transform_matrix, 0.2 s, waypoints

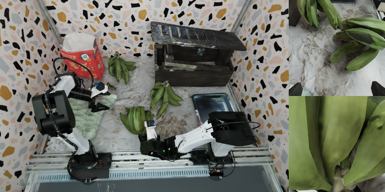R 108 46 49, 64 49 -59, 31 -87 -38, 28. L 263 222 160, 3 -85 -53, -100 -5 3, 89. Camera -179 46 851, 56 -2 -83, -3 -100 0
right matrix: 0.704 0.313 0.637 0.108 -0.058 -0.869 0.491 0.046 0.707 -0.383 -0.594 0.049; gripper: 0.028
left matrix: 0.052 -0.998 0.025 0.263 -0.531 -0.049 -0.846 0.222 0.846 0.031 -0.533 0.160; gripper: 0.089

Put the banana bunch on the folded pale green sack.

right matrix: 0.820 0.317 0.476 0.100 0.030 -0.855 0.518 0.057 0.571 -0.411 -0.711 0.083; gripper: 0.017
left matrix: 0.054 -0.998 0.024 0.263 -0.531 -0.049 -0.846 0.222 0.846 0.033 -0.533 0.160; gripper: 0.090
